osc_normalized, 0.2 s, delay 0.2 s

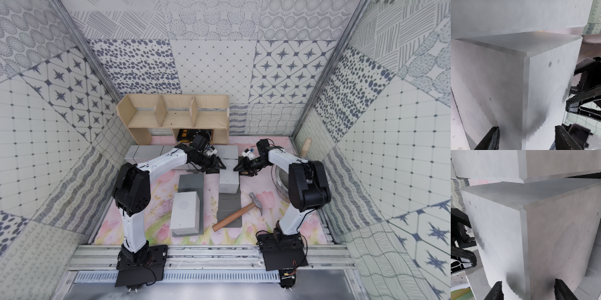R 323 -150 120, 5 80 -60, -10 -59 -80, 41. L 337 -60 130, -10 -73 -67, -6 -67 74, 45. Camera -75 -44 804, 63 -6 -78, -10 -100 0

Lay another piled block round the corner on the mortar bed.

[-0.007, -0.001, 0.029, 0.038, 0.003, 0.004, 0.09, -0.008, 0.017, 0.024, -0.005, 0.016, -0.006, 0.11]
